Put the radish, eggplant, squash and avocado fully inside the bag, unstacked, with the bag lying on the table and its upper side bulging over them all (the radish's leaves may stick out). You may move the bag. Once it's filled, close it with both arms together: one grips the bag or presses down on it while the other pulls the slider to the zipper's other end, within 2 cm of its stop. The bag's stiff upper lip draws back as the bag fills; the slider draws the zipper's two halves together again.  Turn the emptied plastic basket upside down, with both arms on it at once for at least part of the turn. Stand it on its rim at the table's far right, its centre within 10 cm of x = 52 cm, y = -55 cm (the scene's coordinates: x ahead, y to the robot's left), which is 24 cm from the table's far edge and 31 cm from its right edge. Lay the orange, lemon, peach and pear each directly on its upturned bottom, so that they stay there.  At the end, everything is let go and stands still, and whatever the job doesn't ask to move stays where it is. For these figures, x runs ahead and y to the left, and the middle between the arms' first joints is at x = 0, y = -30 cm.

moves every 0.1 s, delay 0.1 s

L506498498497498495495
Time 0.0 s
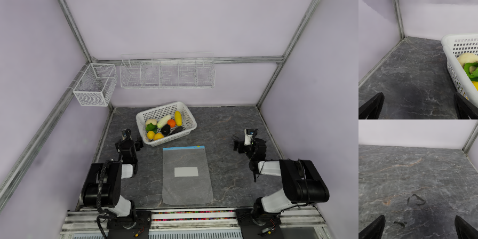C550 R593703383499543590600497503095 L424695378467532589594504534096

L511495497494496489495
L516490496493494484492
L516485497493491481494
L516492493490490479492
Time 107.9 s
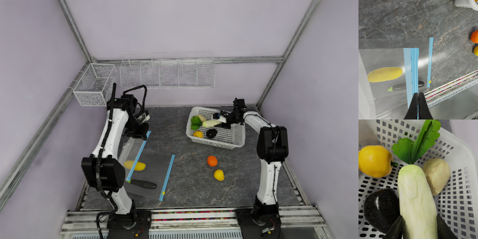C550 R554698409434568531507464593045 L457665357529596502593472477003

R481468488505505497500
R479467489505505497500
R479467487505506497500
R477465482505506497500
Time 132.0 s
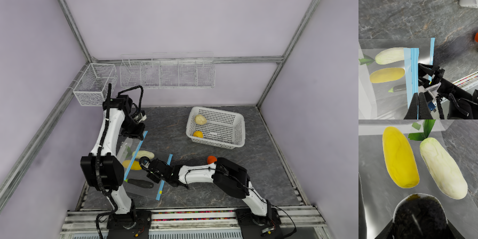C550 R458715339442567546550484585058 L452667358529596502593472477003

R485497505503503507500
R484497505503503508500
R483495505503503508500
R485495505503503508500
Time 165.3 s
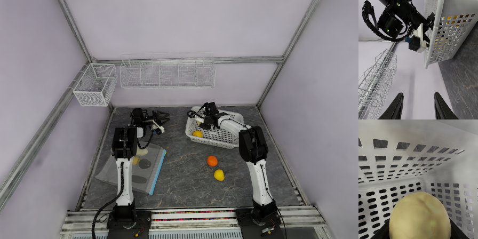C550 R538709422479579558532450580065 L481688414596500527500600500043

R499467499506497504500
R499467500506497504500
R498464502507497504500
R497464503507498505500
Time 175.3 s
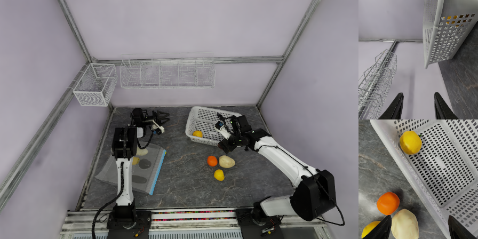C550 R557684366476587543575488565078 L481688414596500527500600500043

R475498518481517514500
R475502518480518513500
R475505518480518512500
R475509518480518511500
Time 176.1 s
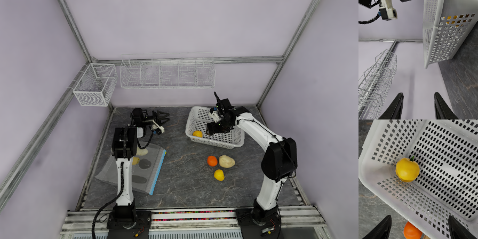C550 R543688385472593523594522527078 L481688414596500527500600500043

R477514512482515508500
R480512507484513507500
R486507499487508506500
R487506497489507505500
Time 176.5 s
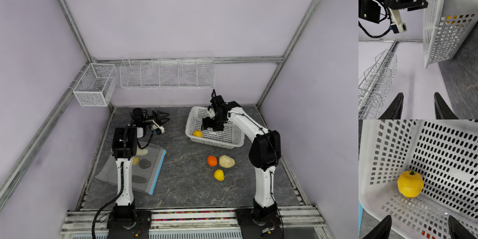C550 R538692392469594516595529510078 L481688414596500527500600500043

R488505498490505504500
R487505501491505504500
R488508500491504504500
R489508498491504504500
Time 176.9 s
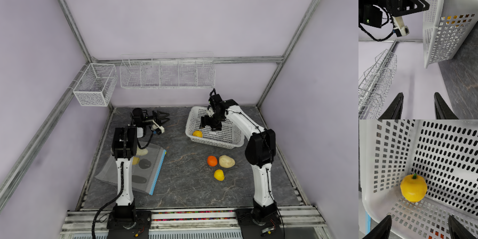C550 R536693394468594514595532502078 L481688414596500527500600500043

R490507498491503503500
R489506499492503503500
R491505498493502503500
R493505494493501503500
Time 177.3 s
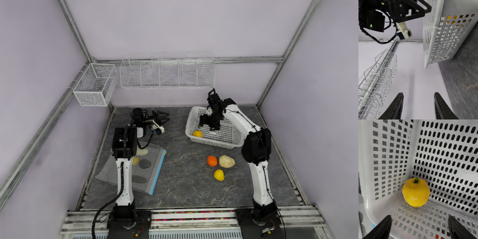C550 R535694396467594512594533497078 L481688414596500527500600500043

R494504493494500502500
R494503494495499502500
R494503495496499502500
R495503494496499502500
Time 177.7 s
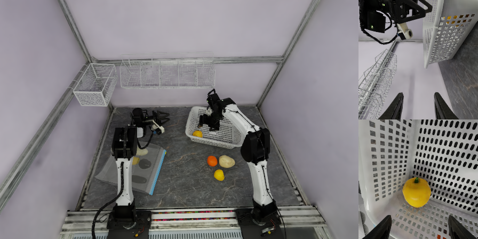C550 R534694395467594510594534495078 L481688414596500527500600500043

R496503495497499501500
R496502496
R497501498
R497500499
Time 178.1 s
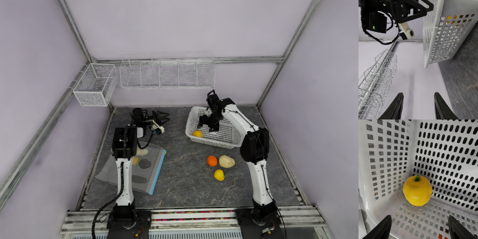C550 R534695394466594507594535494078 L481688414596500527500600500043

hold
hold
hold
hold
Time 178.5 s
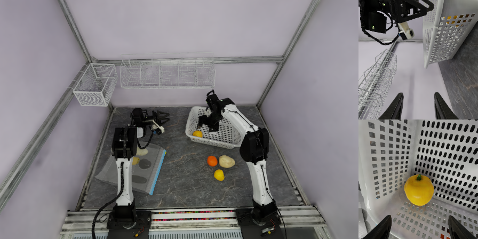C550 R533695394465594507594535495078 L481688414596500527500600500043

hold
R495514502
R489528503
R486536504
R486542504
R487540506
R490535507
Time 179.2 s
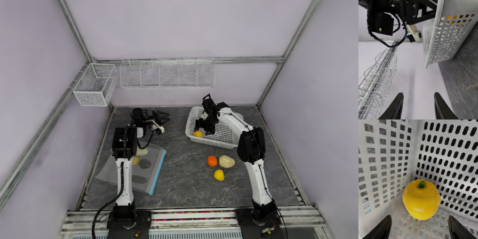C550 R528706394466594505594535495078 L481688414596500527500600500043

R491531507
R494522506
R498514505
R500510503501501500495
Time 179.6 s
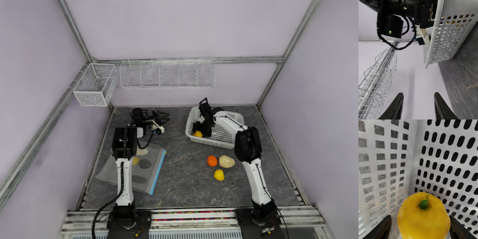C550 R525712395465593506593535495078 L481688414596500527500600500043

R501510502500501499495
R502510501500501499492
R502510500500500499492
R502508500500500499492
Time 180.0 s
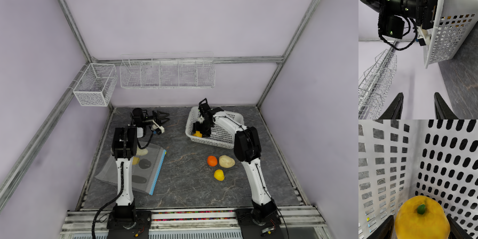C550 R525713396465593507593536495067 L481688414596500527500600500043

R502507500500500499492
R502507499500500499492
R502507499500500499492
R502506499500500499492
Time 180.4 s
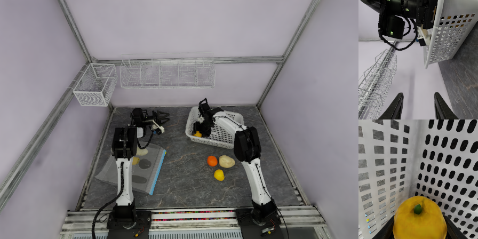C550 R525713396465593507593536495062 L481688414596500527500600500043

R502505499500500499492
R503505499500500499495
R503505499499500499506
R503490498
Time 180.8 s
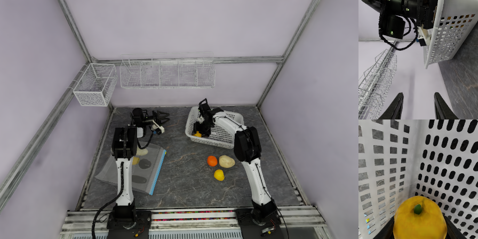C550 R525713396464593508593536495061 L481688414596500527500600500043

R503474498
R503459498
R503446499
R503457498
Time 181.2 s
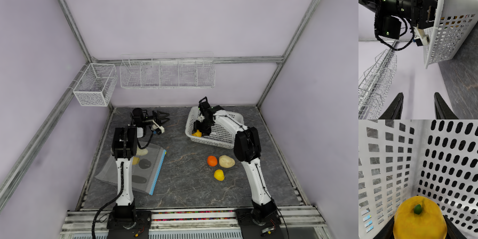C550 R524708396464593507593536495061 L481688414596500527500600500043

R505476494
R507493491497500497500
R505496494498500498500
R504495497
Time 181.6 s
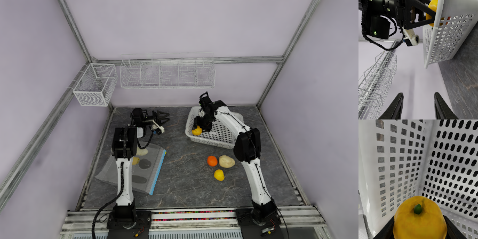C550 R524701396464593507593536495061 L481688414596500527500600500043

R503495497
R503494498
R502494499
R501494501
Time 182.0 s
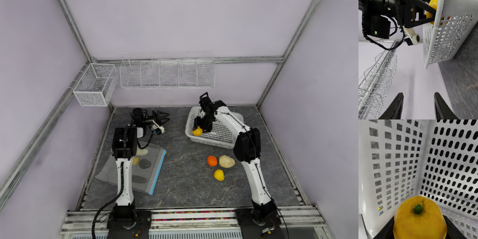C550 R525701395466594506594535494061 L481688414596500527500600500043

R500493502
R500493502
R500493503
R500493503
R500494503
R500494502
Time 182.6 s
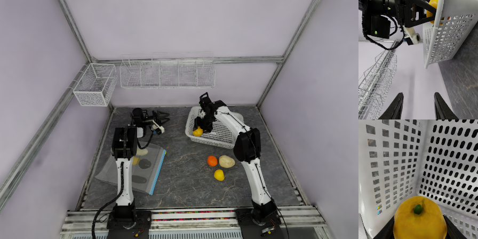C550 R525701395466594505594535494061 L481688414596500527500600500043

R500495502
R499495502
R506474492501498500500
R511454482501496500500
R520442469501495499500
R525437459500494500500
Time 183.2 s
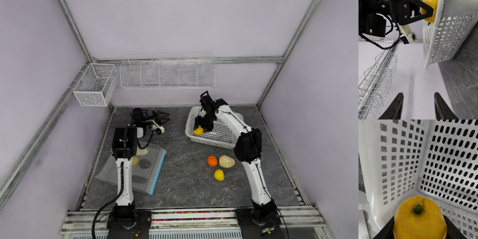C550 R526695393466594506594535497061 L481688414596500527500600500043

R530455455499495499500
R532479453496496498500
R530500455494496498500
R526509459494497498500
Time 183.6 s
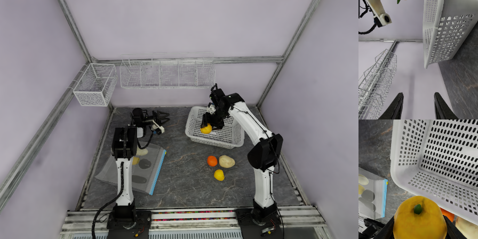C550 R535676380465593508594535503061 L481688414596500527500600500043

R524510462496497500500
R523507464498497501500
R515505477
R514505477
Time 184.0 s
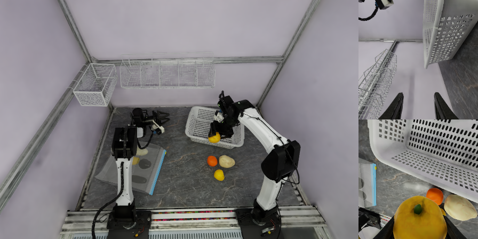C550 R545676367467594504594533504061 L481688414596500527500600500043

R515508473
R520512463497498501500
R515507473498498502500
R514506474499498502500
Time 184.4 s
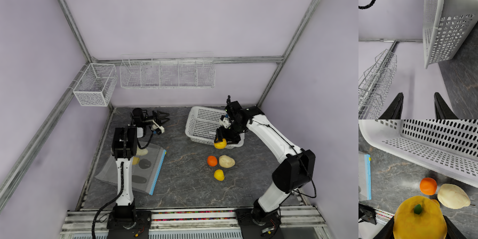C550 R552676357467594505594533506061 L481688414596500527500600500043

R516510471498498502500
R521513462496498501500
R515510471496498502500
R514513472496498502500
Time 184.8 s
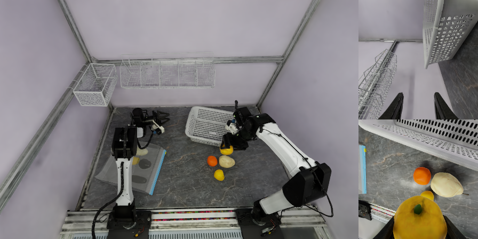C550 R557676350467594506594533508061 L481688414596500527500600500043

R515520468495498502500
R520526461494498501500
R513519471495498501500
R510524477497499502500
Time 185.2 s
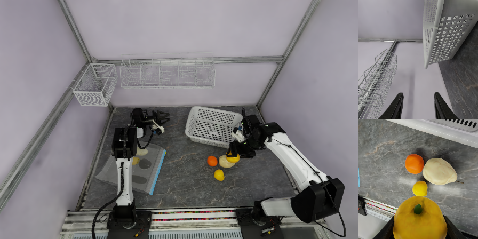C550 R565679339467594506594533508061 L481688414596500527500600500043

R509534477496499502500
R513545473494500502500
R508532481496500502500
R505533488498500503500
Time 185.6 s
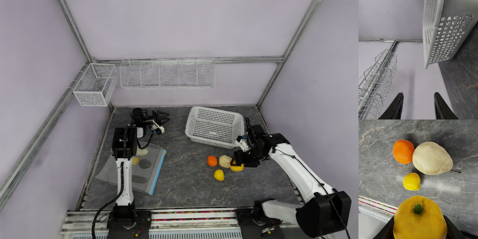C550 R570688332468594504594532507061 L481688414596500527500600500043

R503538489498500503500
R506548485497501503500
R503537489497500503500
R502533492498500503500
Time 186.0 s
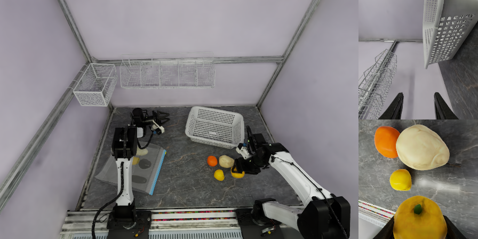C550 R572697328467594504594532506061 L481688414596500527500600500043

R500530494499499503500
R501533490498500503500
R501531489497500503500
R500526491498500503500
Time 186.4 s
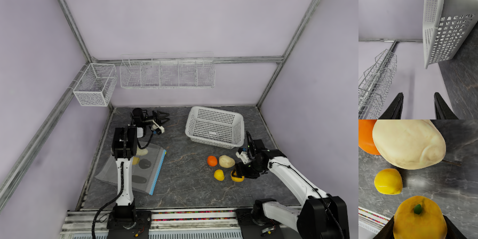C550 R574706326467594505594532507061 L481688414596500527500600500043

R499522492498500503500
R498517493497500503500
R498516493497500503500
R497517493496500503500
